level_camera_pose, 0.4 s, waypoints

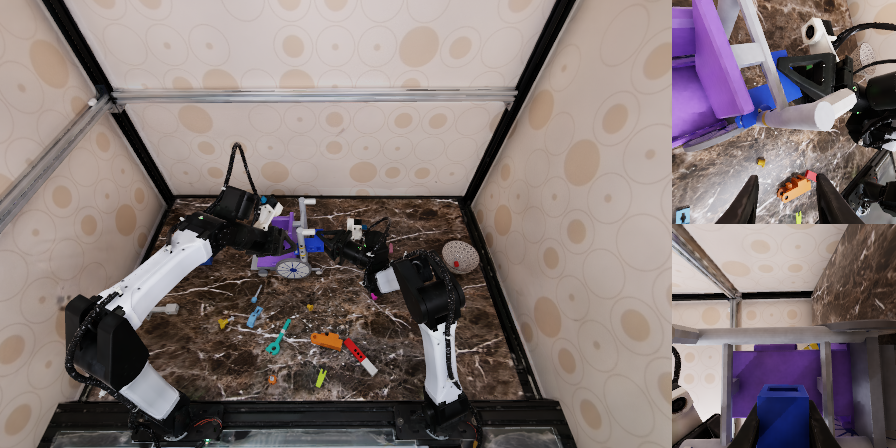R -40 748 564, -87 2 49, 1 100 -2, 30. L -124 667 469, 63 73 29, 78 -55 -31, 41. Camera 888, 1 77 64, 100 -1 0
R490687391413502549501600498030 L469667367563573529578445469041

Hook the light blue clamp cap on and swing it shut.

R490685390413500549500600500024 L469667367563573529578445469042
